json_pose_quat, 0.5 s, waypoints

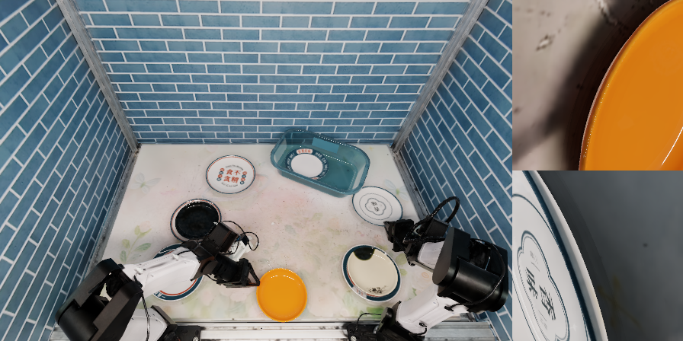R 341 -413 23, 79 12 -60, -59 -9 -80, 5. L 140 62 49, -14 -68 -72, -15 -70 70, 32. Camera -121 60 890, 63 -1 -77, -1 -100 1
{"right": {"position": [0.341, -0.413, 0.023], "rotation": [0.339, -0.678, 0.584, -0.290], "gripper": 0.005}, "left": {"position": [0.140, 0.062, 0.049], "rotation": [0.374, 0.922, -0.098, -0.037], "gripper": 0.032}}

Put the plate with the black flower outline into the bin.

{"right": {"position": [0.303, -0.435, 0.067], "rotation": [0.335, -0.675, 0.588, -0.293], "gripper": 0.000}, "left": {"rotation": [0.373, 0.922, -0.097, -0.037]}}
